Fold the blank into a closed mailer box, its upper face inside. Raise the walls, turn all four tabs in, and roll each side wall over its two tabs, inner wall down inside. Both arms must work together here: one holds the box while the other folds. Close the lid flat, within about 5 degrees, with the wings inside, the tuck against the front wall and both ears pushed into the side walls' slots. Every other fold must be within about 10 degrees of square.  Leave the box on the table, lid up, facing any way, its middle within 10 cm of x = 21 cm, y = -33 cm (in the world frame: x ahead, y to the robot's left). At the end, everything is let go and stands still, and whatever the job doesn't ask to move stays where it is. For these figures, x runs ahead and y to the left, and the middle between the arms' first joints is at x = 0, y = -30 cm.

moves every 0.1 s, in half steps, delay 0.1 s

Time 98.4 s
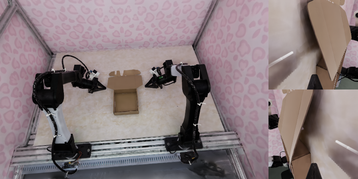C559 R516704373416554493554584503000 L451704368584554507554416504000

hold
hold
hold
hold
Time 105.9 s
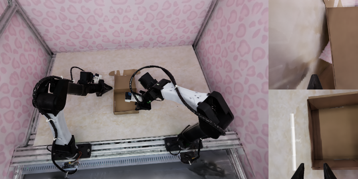C559 R501691329449586492499508600031 L461707371578554533549416522000

R501512486512490497500
R499510490512492497500
R503508492508494499500
R504506498506496498500
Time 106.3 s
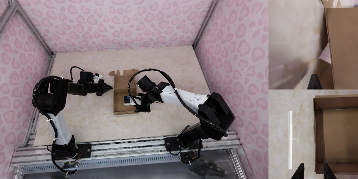C559 R500693327450587494493503600031 L461707372578554533549416521000

R506502500
R506502500
R506502498
R506502498
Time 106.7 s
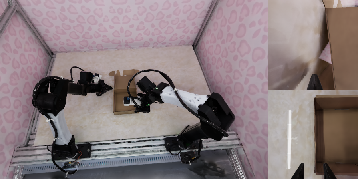C559 R500693327451587495492501600031 L461707372578554532549416522000

R506502498
R504502498
R504502498
hold
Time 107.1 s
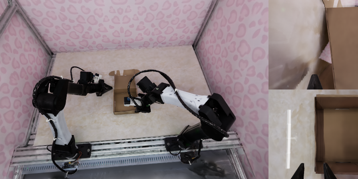C559 R500693327451587496492500600031 L461707372578554532549416522000

hold
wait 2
R490518501 L516500501
R478536502 L532500500
R470550500498502500488 L542500503
